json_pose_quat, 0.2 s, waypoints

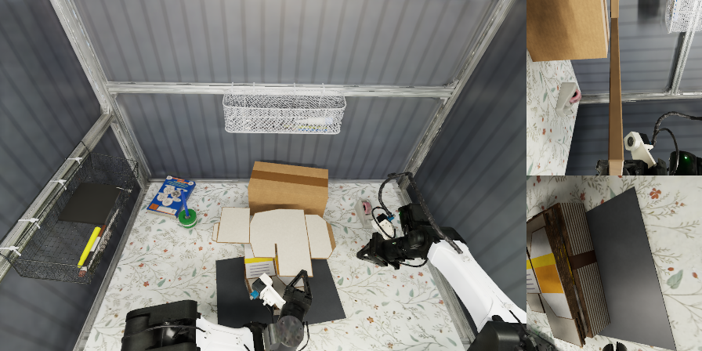R 300 -213 171, 24 56 -79, -14 -79 -60, 0. L 216 -32 200, 95 -31 -4, 1 -7 100, 3. Camera -84 62 902, 69 3 -72, 4 -100 0
{"right": {"position": [0.300, -0.213, 0.171], "rotation": [0.309, -0.941, 0.104, -0.092], "gripper": 0.000}, "left": {"position": [0.216, -0.032, 0.200], "rotation": [0.549, 0.596, 0.403, 0.424], "gripper": 0.003}}

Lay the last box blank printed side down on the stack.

{"right": {"position": [0.300, -0.212, 0.171], "rotation": [0.309, -0.941, 0.104, -0.091]}, "left": {"position": [0.199, -0.026, 0.159], "rotation": [0.550, 0.572, 0.435, 0.426], "gripper": 0.000}}
